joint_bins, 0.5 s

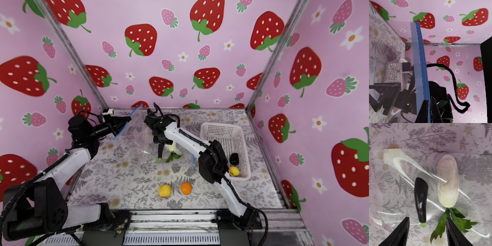R joints 48 132 125 -65 9 49, 371 61 126, 33 10 -94, -3 -99 -12, 52. L joints 10 80 48 32 65 -91, 379 213 307, 56 -83 -1, 2 0 100, 3. Camera -51 -55 796, 64 0 -77, -1 -100 0

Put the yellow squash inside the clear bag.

104 91 92 111 108 105 142 128 128 128 128 128 128 0
